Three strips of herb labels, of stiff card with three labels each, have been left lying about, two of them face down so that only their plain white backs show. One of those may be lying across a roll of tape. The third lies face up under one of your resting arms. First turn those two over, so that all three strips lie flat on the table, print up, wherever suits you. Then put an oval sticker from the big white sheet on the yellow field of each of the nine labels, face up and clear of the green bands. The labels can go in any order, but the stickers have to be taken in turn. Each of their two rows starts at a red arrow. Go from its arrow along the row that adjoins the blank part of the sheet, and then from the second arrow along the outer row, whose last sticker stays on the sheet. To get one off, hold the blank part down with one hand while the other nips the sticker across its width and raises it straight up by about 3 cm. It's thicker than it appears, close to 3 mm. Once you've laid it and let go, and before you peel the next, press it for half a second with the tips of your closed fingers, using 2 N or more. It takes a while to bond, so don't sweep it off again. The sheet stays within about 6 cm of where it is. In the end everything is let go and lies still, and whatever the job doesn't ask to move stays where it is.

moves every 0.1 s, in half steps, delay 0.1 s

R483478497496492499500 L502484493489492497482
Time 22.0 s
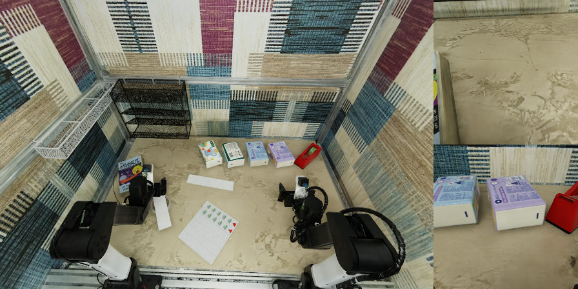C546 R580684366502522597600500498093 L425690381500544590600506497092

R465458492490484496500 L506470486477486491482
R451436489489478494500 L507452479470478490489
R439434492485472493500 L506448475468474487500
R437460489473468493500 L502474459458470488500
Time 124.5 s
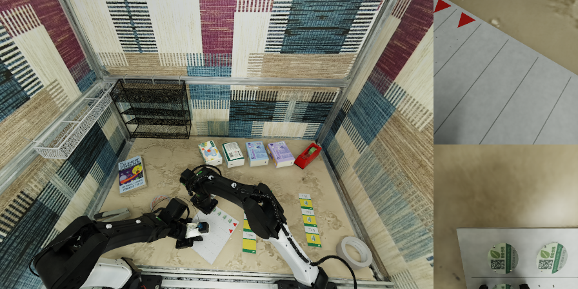C546 R485708346499600498580499440022 L484706316565576496494500400000

R497508494 L489512494496498507500
R500506497500500500486 L489512494496498507500
R500502500500500500486 L489512494496498507500
R503490497500500497492 L489512494496498507500
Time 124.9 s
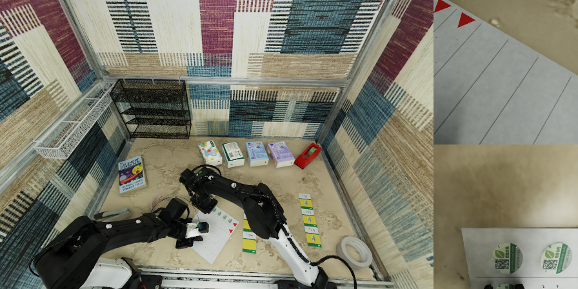C546 R484708346498600498580500440014 L484706316565576496494500400000

R503478497 L489512494496498507500
R503454497 L489512494496498507500
R501430499 L489510494496498507500
R500420500500500500505 L489512494496498507500
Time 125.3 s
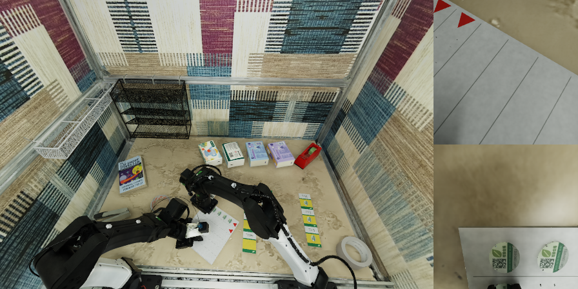C546 R484706346499600498580500440012 L484706316565576496494500400000

R501424499 L489512494496498507500
R535444493499492496500 L490510496496498507500
R562458492497486494500 L490512496496498507500
R584462494499482496500 L490510496496498507500
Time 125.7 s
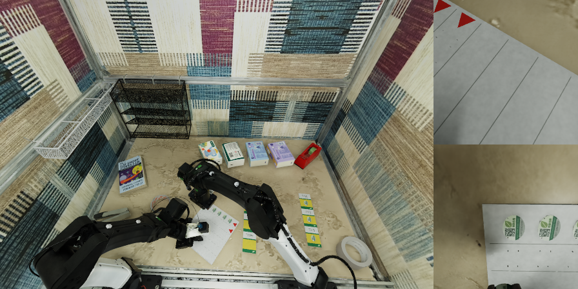C546 R485700346499600498581499441012 L484706316565576496494500400000

R586446506503478503500 L490510496497498506500
R580440520508478509500 L490510496496498507500
R576444521510476510500 L490510496497498506500
R573454515508474509500 L490510496496498507500
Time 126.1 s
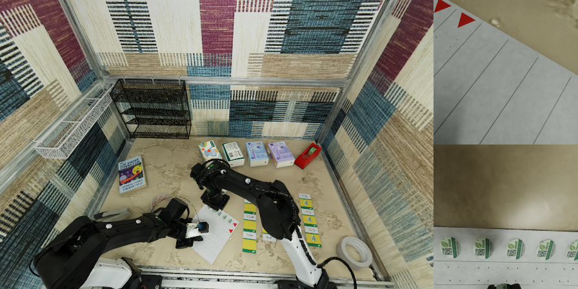C546 R499698344503600495585495447012 L484706316565576496494500400000

R573462512507474507500 L490510496496498507500
R575466514507474507500 L489512494496498507500
R575466514507474507500 L490510496497498506500
R575468514507474507500 L490510496497498506500
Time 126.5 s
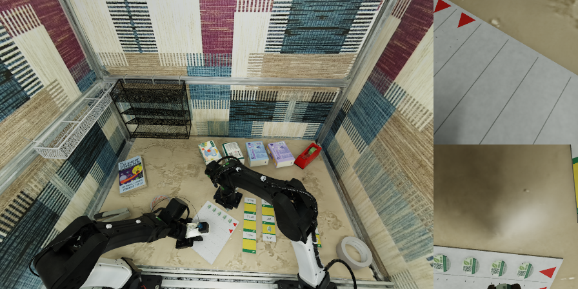C546 R511697344502600494589495455012 L484706316565576496494500400000

R575470514507474507500 L490510496496498507500
R575474511507474507500 L489512494496498507500
R575476511507474507500 L489512494496498507500
R575478511507474507500 L489512494496498507500
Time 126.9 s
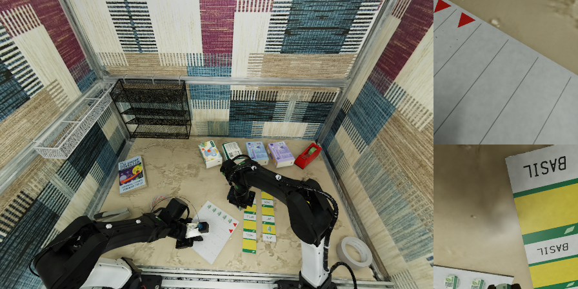C546 R524697344502600493593495463012 L484706316565576496494500400000

R575478511508476506500 L489512494496498507500
R575480511508476506500 L489512494496498507500
R573482510508476506500 L489512494496498507500
R573484512508474506500 L489512494496498507500
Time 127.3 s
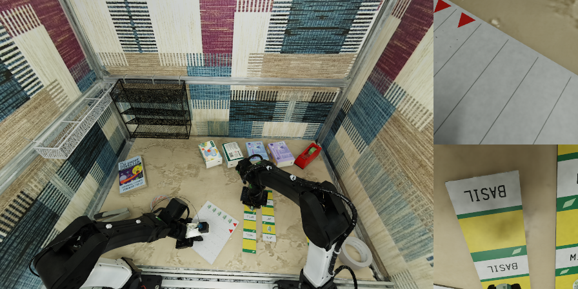C546 R537698344502600493596496471012 L484706316565576496494500400000

R575488511508474506500 L489512494496498507500
R572488511508476506500 L489512494496498507500
R565488509507476504500 L489512494496498507500
R547484511508480506500 L489512494496498507500
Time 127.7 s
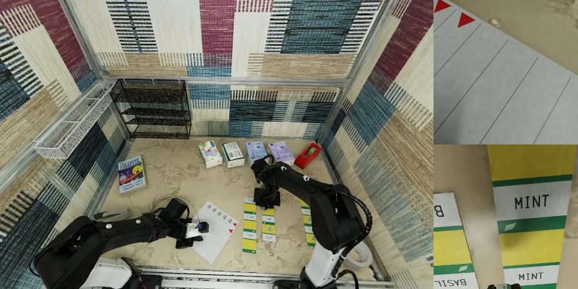C546 R550700344501600493598497478012 L484706316565576496494500400000

R524494510508484506500 L489512494496498507500
R508502509507488504500 L489512494496498507500
R500504508507490504500 L489512494496498507500
R500504511507494504500 L489512494496498507500
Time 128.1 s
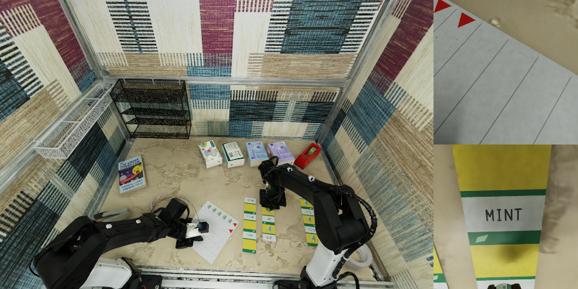C546 R554702344501600494599498484012 L484706316565576496494500400000

R500504508506496503500 L489512494496498507500
R500506508506496503500 L489512494496498507500
R501508507 L489512494496498507500
R501504507 L489512494496498507500
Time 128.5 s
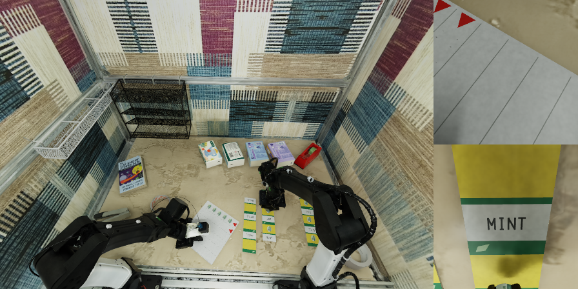C546 R554704345500600496599499485012 L484706316565576496494500400000

R501506507 L489512494496498507500
R501506507 L489512494496498507500
R501504504 L489512494496498507500
R501500504 L489512494496498507500
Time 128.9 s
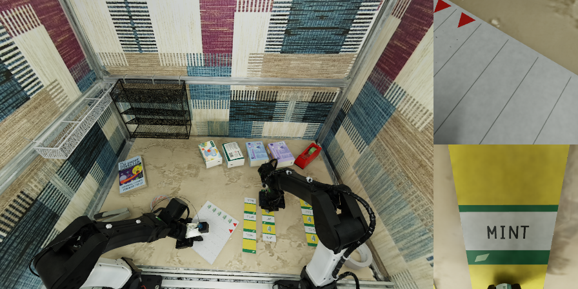C546 R554706345500600496599499485012 L484706316565576496494500400000

R501496504 L489512494496498507500
R501494504 L489512494496498507500
R503494503 L489512494496498507500
R503494503 L489512494496498507500
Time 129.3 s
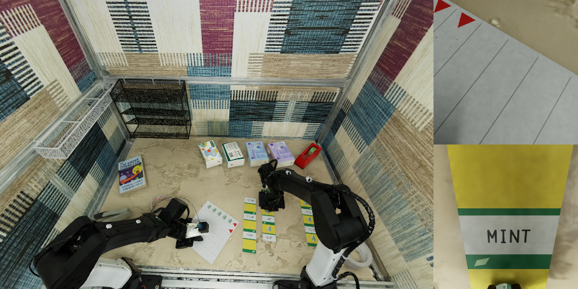C546 R554707345500600497599500485012 L484706316565576496494500400000

R503494503 L489510494496498507500
R501494501 L489512494496498507500
R500494503 L490510496496498507500
R499494501 L490510496497498506500
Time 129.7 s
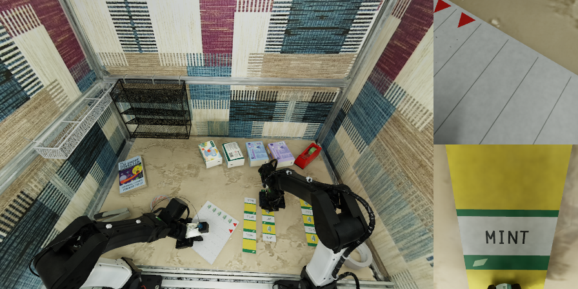C546 R554707345500600497599500486012 L484706316565576496494500400000

R500494503 L490510496497498506500
R500494503 L490510496496498507500
R499494504 L489512494496498507500
R499494504 L489512494496498507500
R497494506 L490510496496498507500
R499496504 L489512494496498507500
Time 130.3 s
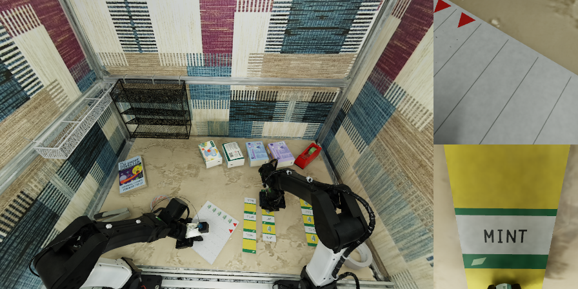C546 R554707345500600496599500487012 L484706316565576496494500400000

R499496504 L489510494496498507500
L490510496496498507500
L490510496497498506500
L490510496497498506500
L490510496497498506500
L489512494496498507500
R500504500500502500514 L489512494496498507500
R501510499500502500512 L489512494496498507500
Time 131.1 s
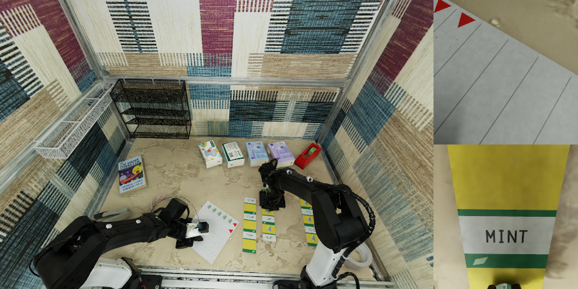C546 R554706345500600497599500487014 L484706316565576496494500400000

R501482499500500500507 L489512494496498507500
R501452499 L489512494496498507500
R500454500 L489512494496498507500
R501466499 L489512494496498507500
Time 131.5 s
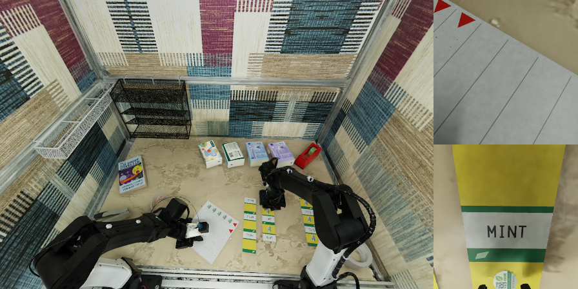C546 R554703346500600497599500487024 L484706316565576496494500400000

R503498492 L489512494496498507500
R504518487 L489512494496498507500
R503530489 L489512494496498507500
R502538490 L489512494496498507500
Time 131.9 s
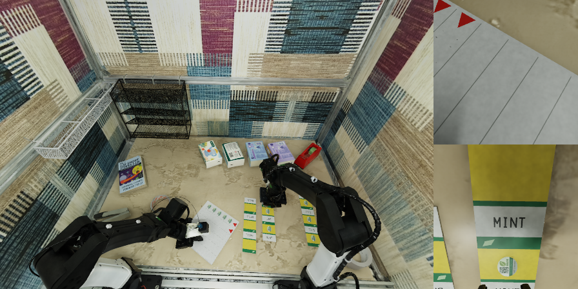C546 R554700347499600498599501487024 L484706316565576496494500400000

R503538489 L489512494496498507500
R503536492496502499477 L489512494496498507500
R502538490496502499477 L489512494496498507500
R504542487494500500492 L489512494496498507500
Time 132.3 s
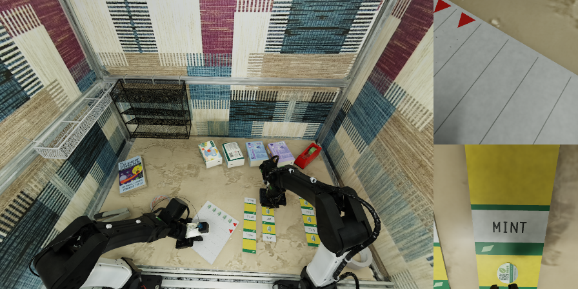C546 R554702347499600499599501487004 L484706316565576496494500400000

R504544485493500498500 L489512494496498507500
R503544486493500498500 L489512494496498507500
R504538487 L489512494496498507500
R503532489 L489512494496498507500
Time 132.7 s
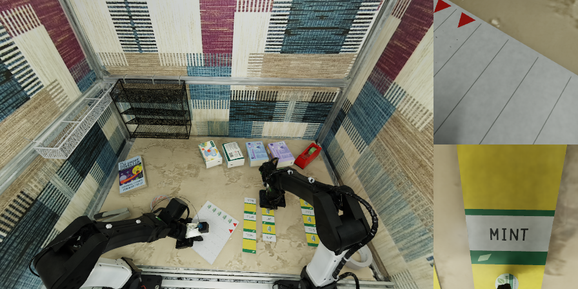C546 R554705346499600499599501487000 L484706316565576496494500400000

R503526489 L489512494496498507500
R504526487 L489512494496498507500
R504524487 L489512494496498507500
R506526486494502497500 L489512494496498507500
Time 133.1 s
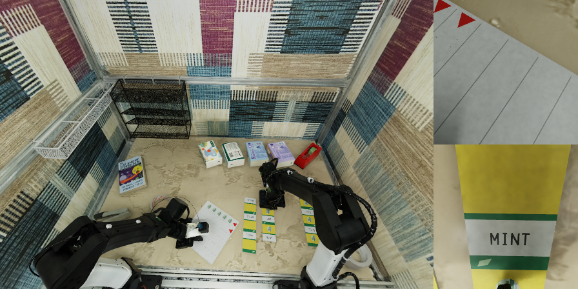C546 R554706346499600499599501487000 L484706316565576496494500400000

R504520487 L489512494496498507500
R503514492 L489512494496498507500
R502514490 L489512494496498507500
R502514490 L489512494496498507500
R502514490 L489512494496498507500
R502514490 L489512494496498507500
R502514490 L489512494496498507500
R503514492 L489512494496498507500
R503514492 L489512494496498507500
R502514490 L489512494496498507500
R501486496 L489512494496498507500
R501456499 L489512494496498507500
R500434500 L489512494496498507500
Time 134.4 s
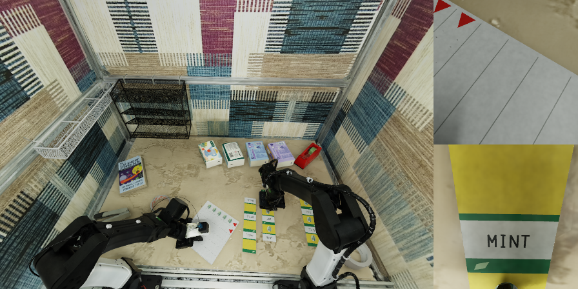C546 R554707346499600498599500487000 L484706316565576496494500400000

R499416504 L489512494496498507500
R473432495501512501523 L489512494496498507500
R449450482501522501523 L489512494496498507500
R428466472501532501516 L489512494496498507500
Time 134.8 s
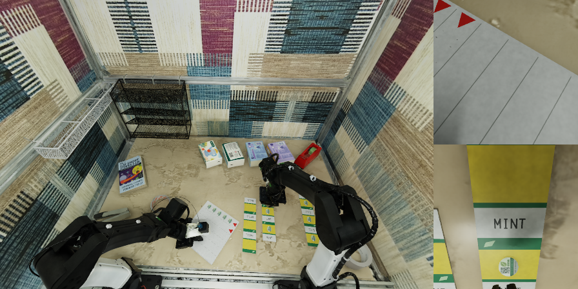C546 R553699346500600497599500484014 L484706316565576496494500400000

R416472473503536500500 L489512494496498507500
R415474482504542501500 L489512494496498507500
R418476487504544501500 L489512494496498507500
R418482487504546501500 L489512494496498507500
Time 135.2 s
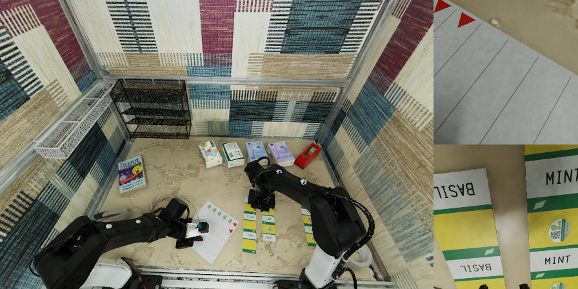C546 R540698342499600496596500472022 L484706316565576496494500400000

R418490485503546500500 L489512494496498507500
R418494482501546499500 L489512494496498507500
R420494483501546499500 L489512494496498507500
R421496485501540499500 L489512494496498507500
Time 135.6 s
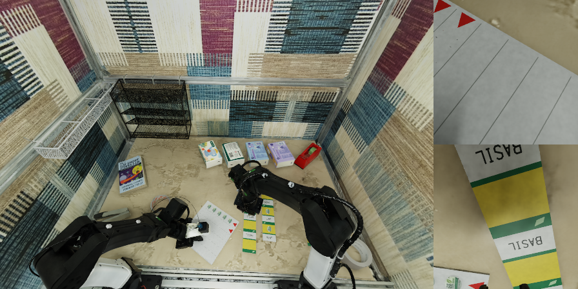C546 R527698339499600497589500455022 L484706316565576496494500400000

R422498483501534499500 L489512494496498507500
R448496489501526499500 L489512494496498507500
R459506492501518499500 L489512494496498507500
R468514495503512500500 L489512494496498507500
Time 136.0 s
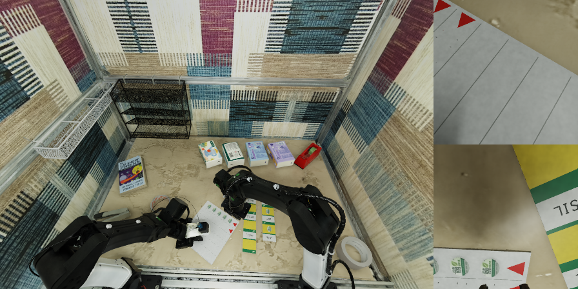C546 R516699336499600497583499444022 L484706316565576496494500400000

R465522498503508500500 L489512494496498507500
R469514500 L489512494496498507500
R480514503 L489512494496498507500
R489512505 L489512494496498507500
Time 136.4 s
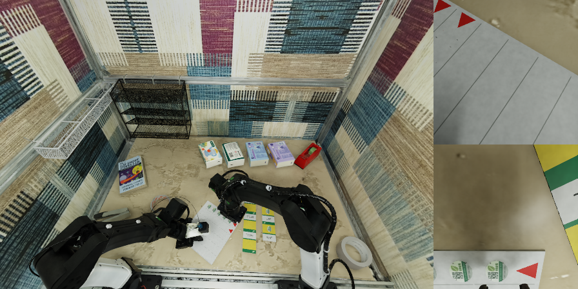C546 R513703335500600496581498441022 L484706316565576496494500400000

R493510504 L489512494496498507500
R497516500 L489512494496498507500
R500520497 L489512494496498507500
R500518497 L489512494496498507500
